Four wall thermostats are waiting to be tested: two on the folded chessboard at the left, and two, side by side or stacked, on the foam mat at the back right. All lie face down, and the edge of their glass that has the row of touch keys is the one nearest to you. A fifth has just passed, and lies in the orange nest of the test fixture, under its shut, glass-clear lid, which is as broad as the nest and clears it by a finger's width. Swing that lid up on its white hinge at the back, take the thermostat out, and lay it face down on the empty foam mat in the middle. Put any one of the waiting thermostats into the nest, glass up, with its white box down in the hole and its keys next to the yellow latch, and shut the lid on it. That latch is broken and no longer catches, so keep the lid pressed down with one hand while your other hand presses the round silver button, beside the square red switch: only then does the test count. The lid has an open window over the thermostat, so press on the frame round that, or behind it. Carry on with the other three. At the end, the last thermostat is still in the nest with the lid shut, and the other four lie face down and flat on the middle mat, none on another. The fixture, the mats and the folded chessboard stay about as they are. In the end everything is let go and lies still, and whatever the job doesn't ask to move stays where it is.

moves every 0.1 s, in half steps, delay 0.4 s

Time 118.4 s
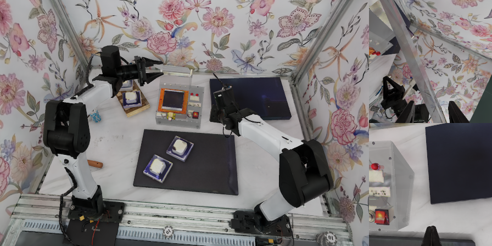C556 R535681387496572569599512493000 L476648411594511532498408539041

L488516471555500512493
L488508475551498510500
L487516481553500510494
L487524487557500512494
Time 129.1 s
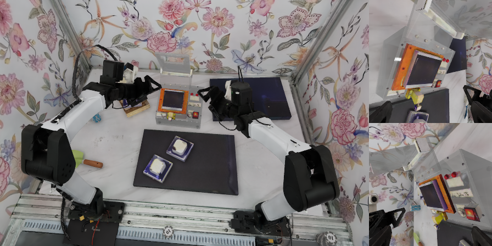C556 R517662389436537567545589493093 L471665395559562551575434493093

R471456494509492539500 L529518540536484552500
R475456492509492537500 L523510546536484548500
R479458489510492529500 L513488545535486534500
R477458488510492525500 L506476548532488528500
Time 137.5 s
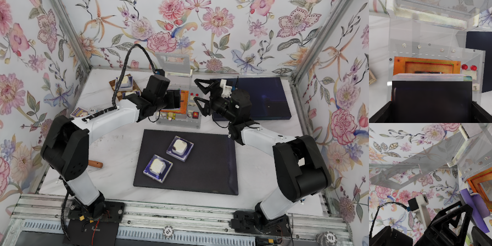C556 R509651390425502566501600499093 L482672399532564570594469485087

L510400493499516428490
L510398493501518428490
R490500501 L508398493503518428490
R480500501 L507398491503518428490
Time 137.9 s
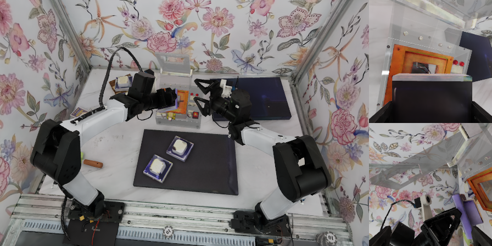C556 R509651390425502566501600499093 L480671397550561561582444490087

R462500503 L505398490503520428490
R450504504 L503392490505520429490
R448508504 L503388488507520429490
R454510507 L505388486509520433490
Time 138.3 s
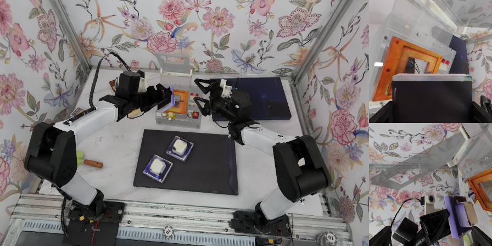C556 R508651390425501566501600499093 L477669396567551554562422496087

R471508508 L507396485514518447490
R475506508 L513400487515518453490
R478506508 L515406489517516459490
R476506506 L513416489515516463490
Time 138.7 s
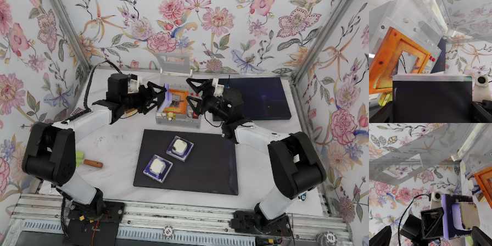C556 R499650390423501564501600500093 L475666395580534549537407505087

R478508504 L511428491514514467490
R484510503 L508436495514512473490
R484508505 L508442495512510473490
R482508505 L508446497512508473490
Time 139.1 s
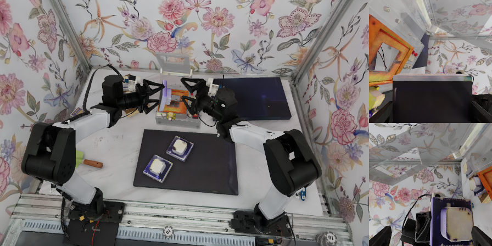C556 R495650391424501565501600500093 L476660393587520545520402506087

R482506503 L508448497512508473490
R486506501 L506448498514508479490
R492508503 L506446496517508485490
R496508502 L504446494519506489490
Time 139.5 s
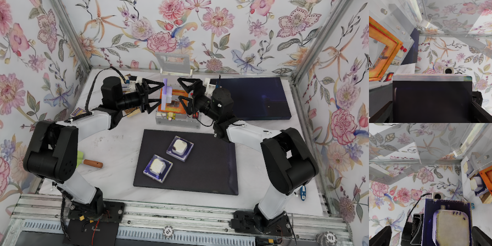C556 R493650391424501565501600500093 L477658393590512543509401509087

R498510502 L504450494520506493490
R498508502 L502456494520506493490
R496508502 L502458494518506495490
R496508500 L502460496518504495490
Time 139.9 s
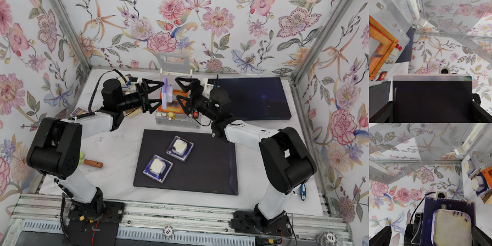C556 R491650391424501565501600500093 L478658393590507542503401510087

R498504500 L500468498514502497490
L498474500510500497490
L498480502508500499490
L498484502
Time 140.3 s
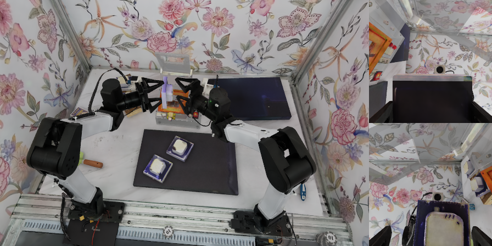C556 R491651392425502566501600499093 L478656392591504540501400507087

L498486502
L498488502
L498490502
L498492500
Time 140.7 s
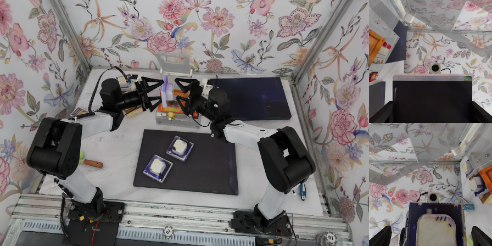C556 R491652392425502566502600499093 L479654392592502540500400504087

L498494500
hold
hold
L500504502
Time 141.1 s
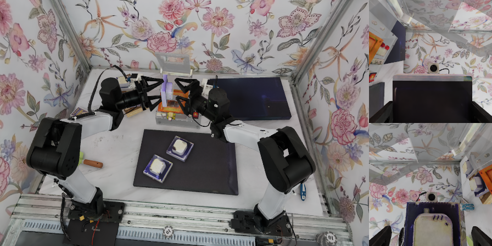C556 R491652392425502566502600499093 L478653392592501540500400503087

L500506502
L500504502
L500504502
L500504502
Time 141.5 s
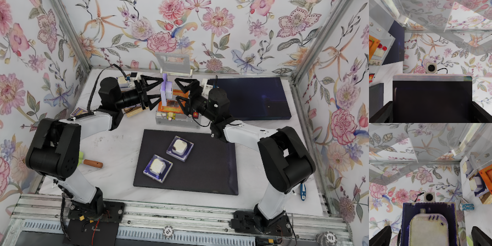C556 R491652392425502566502600499093 L478652392592500540500400501087

hold
hold
R489498491500496500479 L510502495498502500490
R479498482500494500479 L519502489498506500490
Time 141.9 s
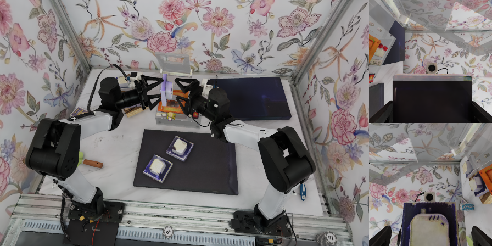C556 R491652392425502566502600499093 L478652392592501540500400502087

R472498478500492500488 L525502484498508500490
R468496474500490500500 L529502482500508498490
R479496482500494500500 L523502484500506498490
R487496489 L515502491
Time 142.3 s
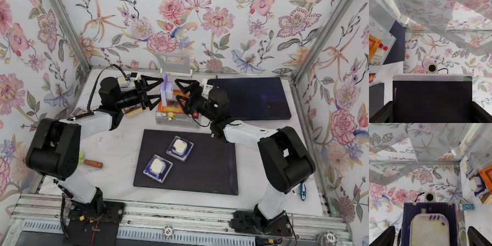C556 R491652391425502566502600499073 L478652392592501540500400502087

R494494494500498500462 L508502493
R496494494500498500462 L506502496
R496494494502498500480 L506502496
R496498494500498500485 L506500496
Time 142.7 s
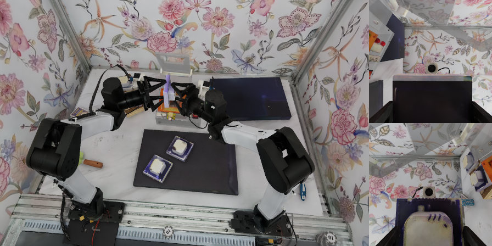C556 R487652389423503563502600498073 L481652391593501537500400502087

R496498494500498500485 L504500496
R496496494500498500485 L504500498
R496498494 L504502498500502500514
R496500494 L504502496500502500508
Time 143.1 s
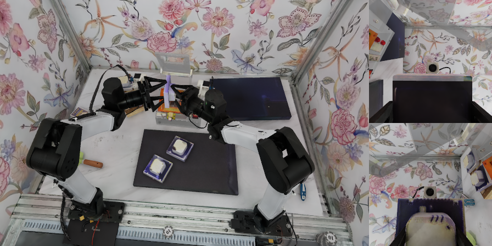C556 R487651389423502563502600499051 L481652391593501537500400502087

R496502494 L504504498498502500507
R498498496 L504508498
R498500496 L504508498
R498500496 L502508498
R513500509498502502490 L489508509496496500500
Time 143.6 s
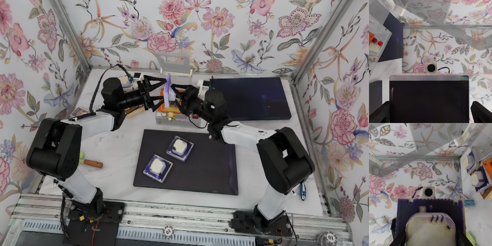C556 R487651389423503564503600499051 L481651391593500537500400501094

R528500520500506502490 L473508518496492500500
R538502495503504484490 L447512520497488518500
R548506468506500468490 L427514521500486534500
R558512450509496453490 L410518527502482548500
R564510443514494447490 L410518525502484556500
R564518449518494445490 L420548524494486561500
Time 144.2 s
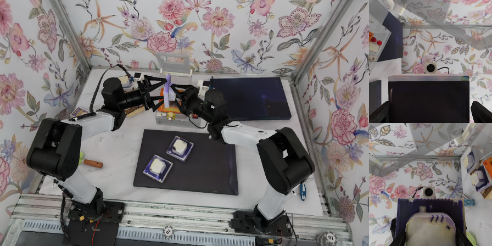C556 R488652387423506563506600497051 L479652391592503538502400502094

R565536451518492443490 L422578526487486565500
R565554459516492441490 L424594528483486565500
R566562465514492439490 L424600530483486567500
R566564471516492441490 L426606533483486567500
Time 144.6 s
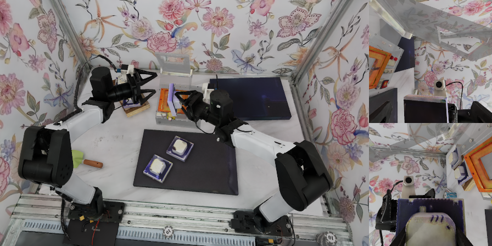C556 R494653378423521561526597500051 L469648397587516547521402494094

R568564477518492441490 L426606531483484565500
R571564481518492441490 L426600533485484565500
R573562485520494440490 L424594534487484565500
R571560487520494440490 L422588536487484567500
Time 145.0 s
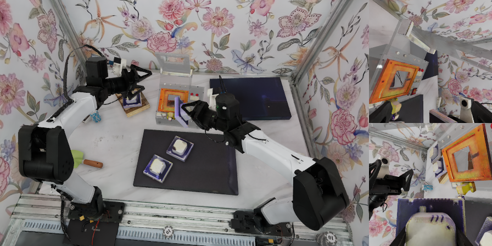C556 R502661370427540556552585506051 L460654404575539554548412496094

R573560487520494438490 L422586536487484567500
R571560489520494438490 L424586534487484567500
R571562489520492438490 L424588532487484567500
R567564489518492439490 L430590525487484565500
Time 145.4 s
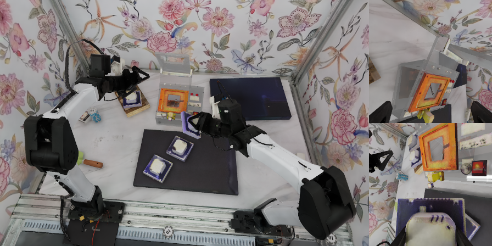C556 R510671364437557554572568513051 L452664412557557559571429501094

R562560493518494443490 L433586521487486563500
R546542499517496457490 L445570510488488549500
R538534503515496463490 L450562506489490545500
R533528510516498467490 L456554501489490539500
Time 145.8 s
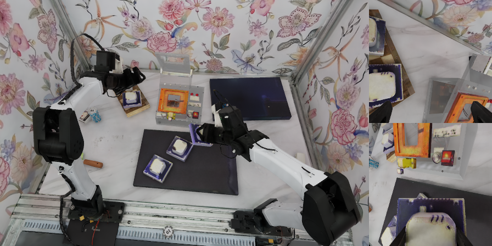C556 R519681360453570554588544520051 L444673420533570563587452507094

R529526512516498471490 L460554503491492537500
R525526512514498473490 L464552501490494533500
R523524514512500477490 L466546500490494529500
R517518519513502479490 L469544494490494527500
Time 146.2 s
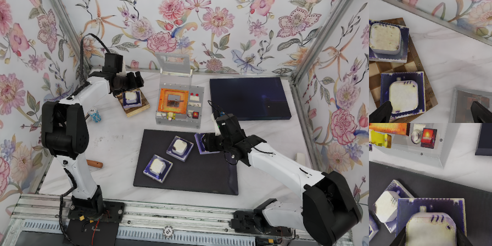C556 R524689357465576554593525526051 L440680423516575564595470512094

R515518519513502481490 L473546492488494527500
R514518521513502481490 L475546488488494527500
R514518521513502481490 L475550486486494529500
R512516523511502483490 L473548484486494525500
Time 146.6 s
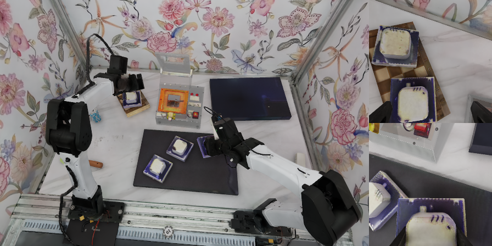C556 R526693356472579555595514529051 L438684425505576565597480514094

R512508523511504489490 L473546482486494521500
R512502523512504493490 L473544482485496515500
R510498521510504495490 L474542480483496513500
R509500519510504495490 L476544478483498511500
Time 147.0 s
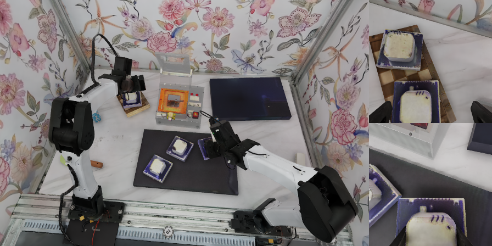C556 R526696356478580555595505531051 L438685426497575567598489516094

R509500519510504497490 L478544478481498511500
R507500518508504497490 L478544478483498511500
R507500512504504498490 L482540477483498509500
R505498508 L486530479486500507500
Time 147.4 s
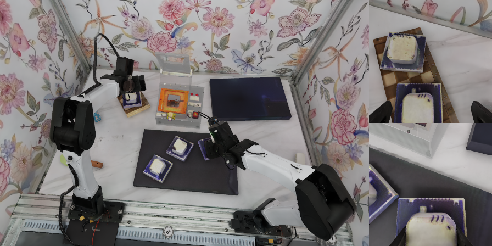C556 R526696356479580556595503531051 L437685427495574567598491517094

R502498506 L491516487490500505500
R500498504 L493506492
L496500498
hold
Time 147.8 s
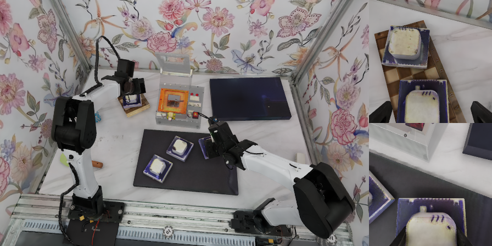C556 R527696358481579558595501530051 L436690425492577563598496518094

L498496504
L498496504
L500496504
L500496504
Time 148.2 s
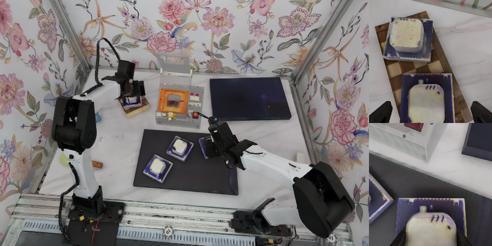C556 R527696358481579559595501530051 L435691423491579561598498518094

L498496504
L500496504
L500496504
L500496504
L500496504
L500496504
L500496504
L502496504
L502496504
R500510498498500496490 L496512502498500500500
R498518500494500494490 L492526503494500500500
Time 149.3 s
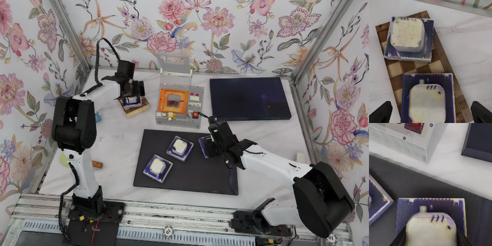C556 R527696358481578559595501530051 L435691423491579561598498518094

R500524500493500492490 L490532501492500501500
R500522498493500492490 L494534498492500501482
R502516496496500494490 L500526498494500500482
R502512498 L504520498496502500490
R502510498498500496490 L504518498496502500500
R500508498 L504514498
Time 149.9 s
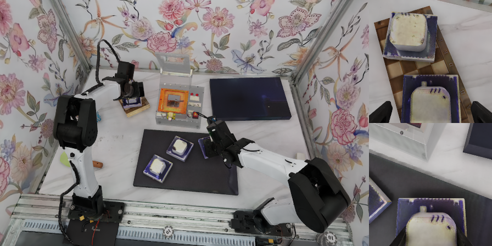C556 R527699359483581556595500530051 L433696424490581558598499519086

R500508498498500496490 L506516498496502500500
R500508498 L506518498
R500508498 L504518498494502500500
R502506496 L504512498
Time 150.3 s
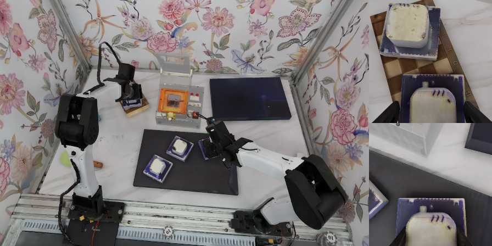C556 R527701358484582555595499530051 L433698424489582557598499519076

R502504498 L506506498
R502504498 L504502494
R502504498 L504502494
R502504498 L504502494
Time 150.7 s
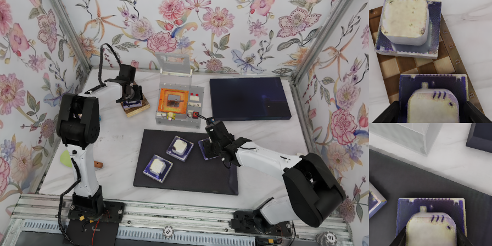C556 R527701359484582554595499530051 L433701424489582556598500519076

R502504498 L504502494
R502504498 L504502494
R502504498 L504502494
R502504498 L504502496
R502504498 L504500498
R500504498 L504500498
R500504498
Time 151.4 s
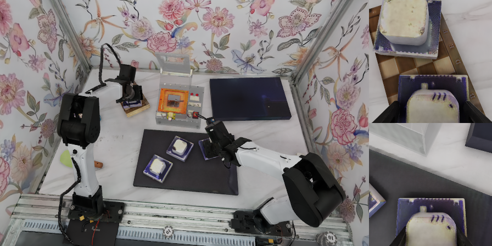C556 R527701359485582555595498530051 L433701424489583555598500519076

R502504498
R502502498
hold
hold
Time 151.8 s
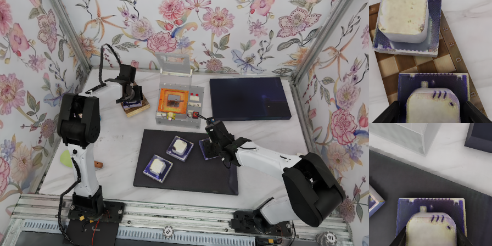C556 R527701359485582555596498530051 L433701423489583554598500519076

hold
R500500498500500500540 L500498500502500500460
R500500498500500500540 L500498500502500500460
R500500498498500498531 L500498500502500500478
R502502496496500498505 L500498500502500500484
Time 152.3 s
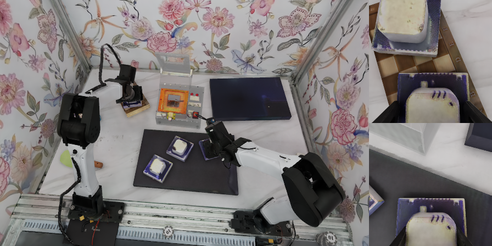C556 R527702359485583554596498530051 L433701423489583554598500519076

R502502494 L500500500502500500484
R502502494 L498500500500500500484
R502502494
hold
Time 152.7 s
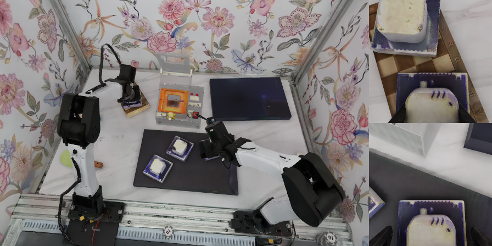C556 R527701359485582556596498529093 L434701423490583554598500519052

R498476500506500504500 L502476500506500500490
R496452502513500509500 L500454500510500497490
R492426507510502527500 L504428498511502481490
R490412507503504540500 L508400497511502465490
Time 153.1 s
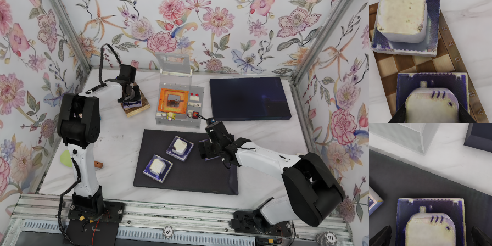C556 R528702358486583554596497529093 L434701423490583554598500519052

R481414513494502551500 L519382491512504451490
R475418520488502557500 L525376484512504443490
R466428523484500559500 L540384473510504439490
R458430523482498561500 L554398464507506435490
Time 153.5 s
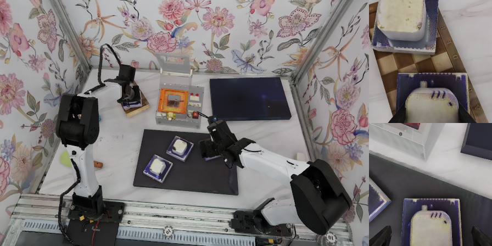C556 R527693359479578558596504529093 L435698422495583555599495516052

R450432528483498563500 L563412453505506435490
R446436534483498563500 L566422447503506434490
R445442538481498564500 L566422449505506433490
R443438546485498565500 L567414453509506433490
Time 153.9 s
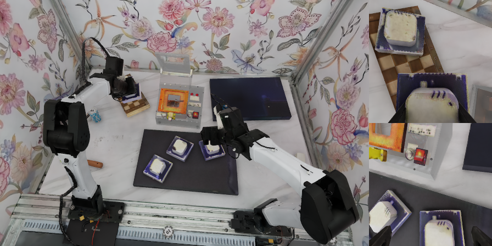C556 R525681364462573557593529524093 L438682419517579559594469514052

R442430552489498567500 L567408457513506431490
R442424554491500567500 L567402459513506431490
R442420556493500567500 L569400461515508431490
R442416556493500567500 L571398463515508431490
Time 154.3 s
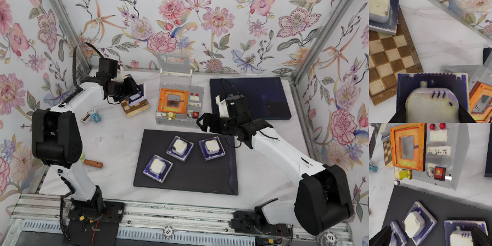C556 R519674370445565552582555517093 L446677409539573556582445514052

R442416556495500569500 L577398462515510431490
R440418555495500569500 L581398462515510431490
R436422551495500567500 L588398466517512431490
R433424545497500562500 L584402470517510435490
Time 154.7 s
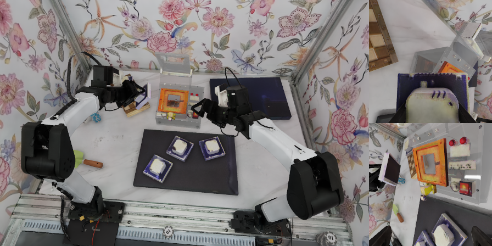C556 R512666378430551550563577510093 L454670401558558557563423513052

R444432532500498552500 L565410483518508447490
R445438518503496546500 L556414492519506453490
R449446512505496540500 L548416496519506458490
R453454509505498536500 L544424497517506461490
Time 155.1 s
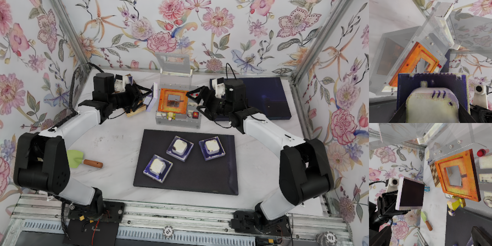C556 R505660387421533551539592501093 L465664393573538556539409512052

R459464509504498530500 L540434497516506467490
R469470508504498526500 L534444498514504471490
R479474510506500522500 L526454502512504477490
R480478507505500520500 L522462504510502477490
